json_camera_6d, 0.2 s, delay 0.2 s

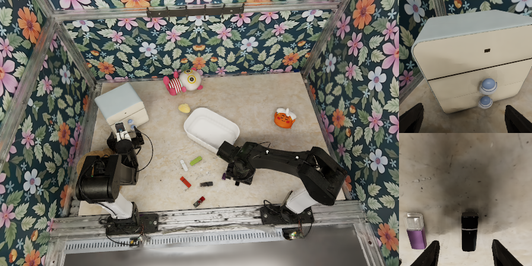R 162 192 996, 2 49 87, 95 26 -17, 57. L -330 -5 1029, -34 -68 64, 94 -26 22, 92. Camera 994, -1 -49 -87
{"right": {"position": [0.162, 0.192, 0.996], "rotation": [0.310, -0.831, 0.463, 0.951, 0.260, -0.169], "gripper": 0.057}, "left": {"position": [-0.330, -0.005, 1.029], "rotation": [-0.013, -0.683, -0.731, 0.940, -0.258, 0.224], "gripper": 0.092}}

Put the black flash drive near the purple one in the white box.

{"right": {"position": [0.166, 0.201, 1.009], "rotation": [0.330, -0.825, 0.460, 0.944, 0.278, -0.179], "gripper": 0.056}, "left": {"position": [-0.330, -0.005, 1.028], "rotation": [-0.013, -0.683, -0.731, 0.940, -0.258, 0.224], "gripper": 0.092}}
